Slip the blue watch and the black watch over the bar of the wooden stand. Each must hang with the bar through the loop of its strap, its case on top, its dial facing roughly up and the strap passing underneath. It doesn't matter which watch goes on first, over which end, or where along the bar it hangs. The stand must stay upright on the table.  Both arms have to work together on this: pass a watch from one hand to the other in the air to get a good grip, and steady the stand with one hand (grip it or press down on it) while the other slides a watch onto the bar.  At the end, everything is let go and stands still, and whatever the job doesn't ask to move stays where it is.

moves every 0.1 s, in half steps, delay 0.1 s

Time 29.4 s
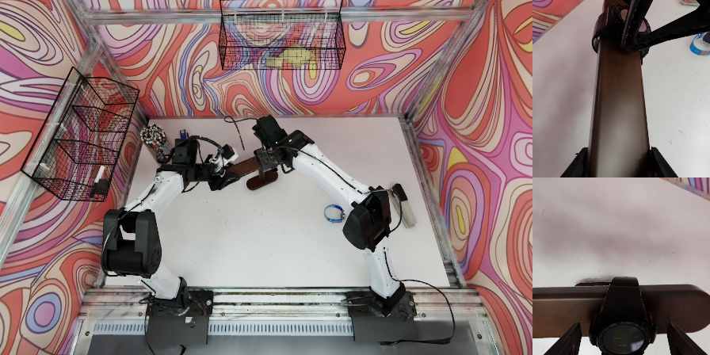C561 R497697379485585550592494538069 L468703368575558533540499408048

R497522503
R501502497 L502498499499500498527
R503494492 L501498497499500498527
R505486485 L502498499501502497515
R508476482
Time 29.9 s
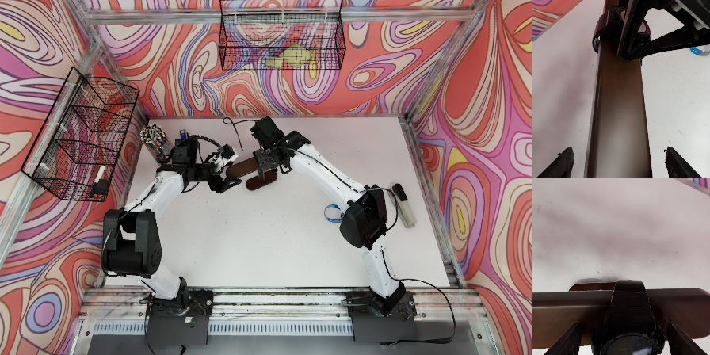C561 R497698379486586549592493538068 L468703367575558532541498409074

R510466477 L484484491
R513454473 L465472484
R535446469 L474458457
R556440463 L489444435
R558442466 L505448438506504498500
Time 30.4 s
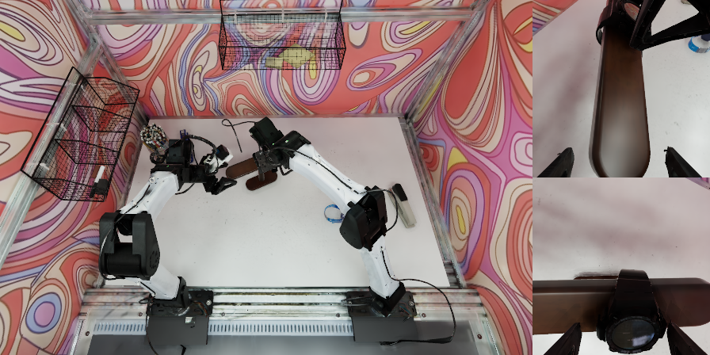C561 R498697375487587547592492539069 L463699364574558534542498409074

R561446465503502512500 L531476432494498502500
R568460466500504522500 L551504434481492506500
R575472461496504527500 L559518433473486509500
R571464461497504536500 L559518444473478513495
R561456458498504539500 L556518456474472515495
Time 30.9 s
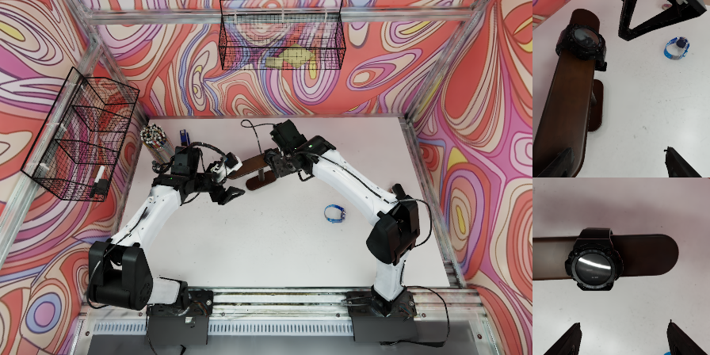C561 R511692368484587546593498536069 L473695352574561530541495409073

R559458453499502541500 L558522462474470515491
R560462450499502541500 L560528472474468515491
R561466448497502540500 L562530482476466516491
R560468446497502540500 L565528489478466515491
R536474460497498531500 L541518505485472510491
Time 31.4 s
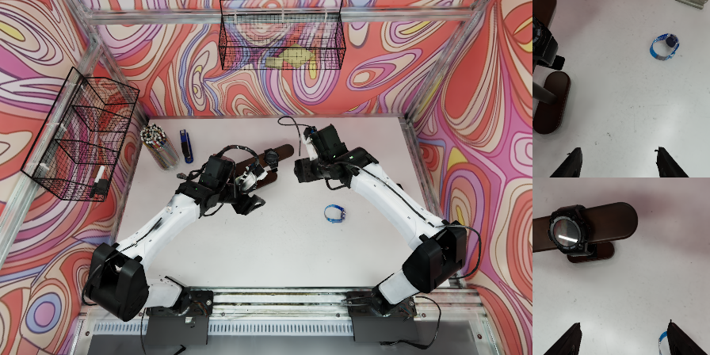C561 R525688360469583546594518530069 L489699342565572525551484415058

R537478457497498531500 L544514513487472510491
R542480453498498533500 L552514516487472512491
R560484440495500536500 L571520510484472513491
R544478453498498529500 L554518506487478510491
R535474452499496530500 L547522509486476512491
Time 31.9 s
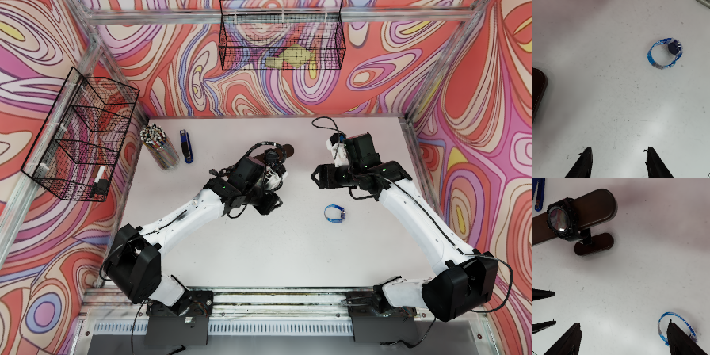C561 R539685352457578547590536523069 L504704341556579523561478424039

R538482448497494531500 L552524512486474512491
R550490437494494535500 L569526516484472513493
R535488447498494527500 L552524505487480512500
R525486445497490529500 L546526507486478512500
R526490440496490532500 L549528509484476513500
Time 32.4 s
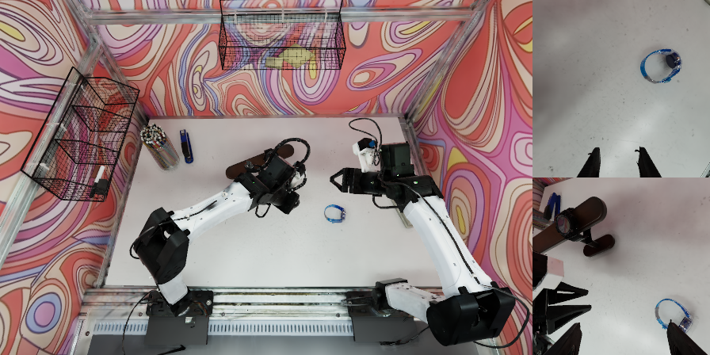C561 R548682347448571548585549519069 L516707341550584520569474433030

R542494434494492535500 L565532513482474514500
R540490432495494536500 L571544506479476517500
R527486433496490538500 L563550501477476518500
R516488438496488538500 L550548502477476518500
R503492447497488531500 L526538500483480516500
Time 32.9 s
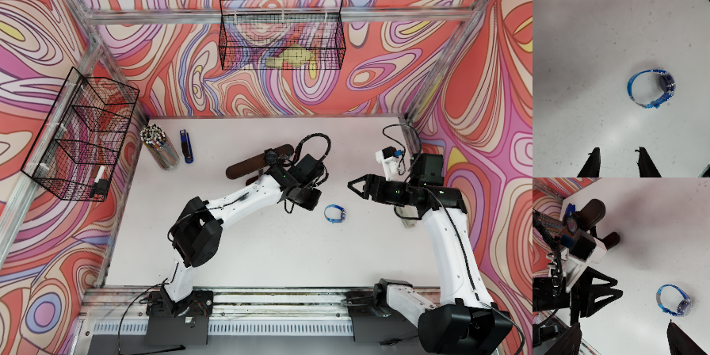C561 R560681340438562548575565513069 L533713343543590513579471446029

R487494456499486524500 L514538499485482517500
R480494465500486517500 L510536498489484515500
R483494472503490514500 L513538501490486513500
R487496477502492510500 L508538499490488513500
R489496478502494510500 L504536500492490512500
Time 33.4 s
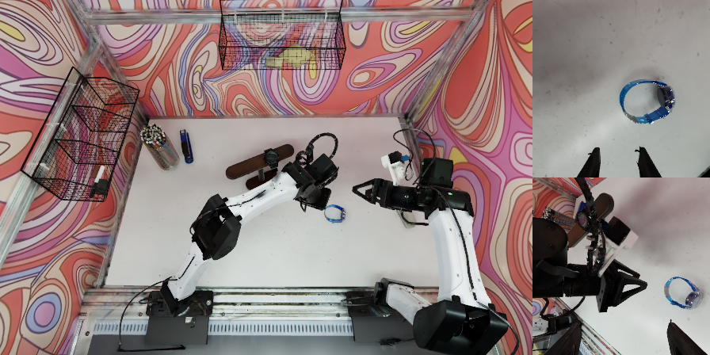C561 R560681337433558545570570515069 L538718343538592509584470454029

R489496478502494510500 L504530500494492511500
R491496482501496508500 L506526500495492509500
R493496488502496506500 L506526498495494509500
R496496495 L506528498495494509500
L501526497496494510500
